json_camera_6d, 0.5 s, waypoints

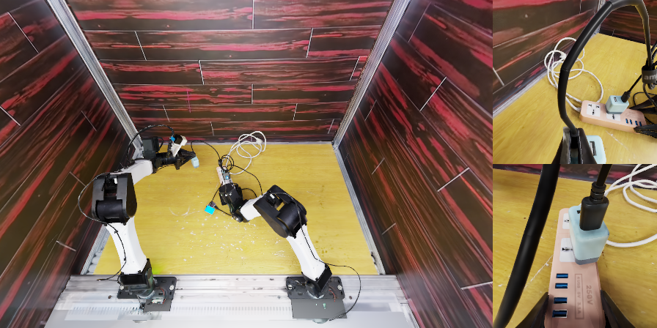R -91 117 1014, -27 -34 90, 95 -25 19, 48. L -250 -42 971, 83 -16 53, 50 64 -59, 9. Camera 891, -1 -63 -78
{"right": {"position": [-0.091, 0.117, 1.014], "rotation": [-0.161, -0.906, -0.391, 0.949, -0.251, 0.193], "gripper": 0.048}, "left": {"position": [-0.250, -0.042, 0.971], "rotation": [0.251, -0.752, -0.609, 0.497, 0.640, -0.586], "gripper": 0.009}}

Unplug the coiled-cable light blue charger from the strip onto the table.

{"right": {"position": [-0.083, 0.129, 1.022], "rotation": [-0.187, -0.919, -0.346, 0.951, -0.258, 0.172], "gripper": 0.004}, "left": {"position": [-0.268, -0.044, 0.951], "rotation": [0.258, -0.746, -0.614, 0.505, 0.646, -0.572], "gripper": 0.000}}
